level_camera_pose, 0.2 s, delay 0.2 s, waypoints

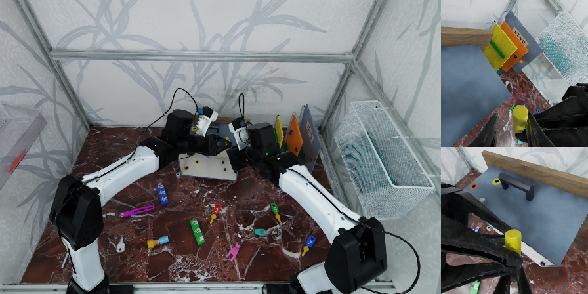R 47 640 528, -50 59 64, 84 15 52, 5. L 26 627 551, 85 39 35, 52 -58 -63, 31. Camera 902, 1 76 65, 100 -2 0
R512660382450559564584515552005 L507657388585539535552442437031

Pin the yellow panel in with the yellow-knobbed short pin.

R512660382450559564584515552000 L508653389586536537551442437031
